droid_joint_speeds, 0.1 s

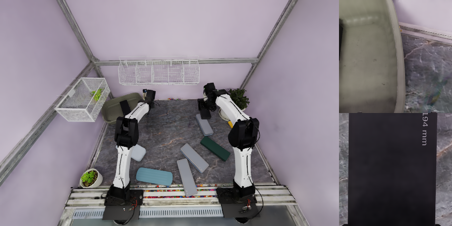R joints 12 130 125 -62 4 9, 530 -210 134, 40 0 -91, 1 -100 0, 68. L joints -13 137 117 -28 -30 -17, 615 250 98, 66 36 -66, 34 -93 -16, 53. Camera -53 57 795, 63 0 -77, -1 -100 -1

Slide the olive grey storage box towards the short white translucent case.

[-0.01, 0.00, -0.02, 0.01, 0.00, 0.00, 0.71, 0.00, 0.00, 0.00, 0.00, 0.00, 0.00, 0.42]
